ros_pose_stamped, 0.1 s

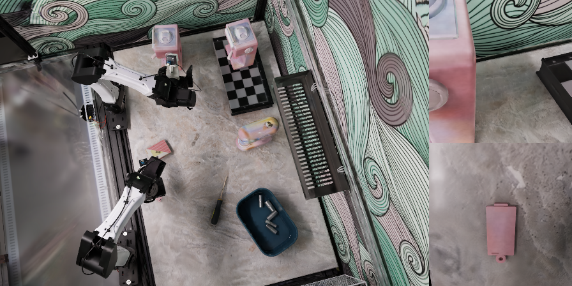R 132 -75 88, -1 0 -100, 99 16 -1, 45. L 287 387 158, 32 87 -38, 95 -29 13, 84. Camera 343 -236 1417, 3 23 -97, 99 -13 0
right_pose: {position: {x: 0.1322, y: -0.0751, z: 0.0881}, orientation: {x: -0.647, y: -0.762, z: 0.002, w: 0.005}}
right_gripper: {position: 0.0454}
left_pose: {position: {x: 0.2872, y: 0.3874, z: 0.1577}, orientation: {x: -0.647, y: -0.522, z: -0.476, w: 0.286}}
left_gripper: {position: 0.0835}

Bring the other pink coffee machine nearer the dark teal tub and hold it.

right_pose: {position: {x: 0.1324, y: -0.0761, z: 0.0877}, orientation: {x: -0.648, y: -0.762, z: 0.004, w: 0.003}}
right_gripper: {position: 0.0464}
left_pose: {position: {x: 0.2792, y: 0.3850, z: 0.1442}, orientation: {x: -0.636, y: -0.484, z: -0.520, w: 0.300}}
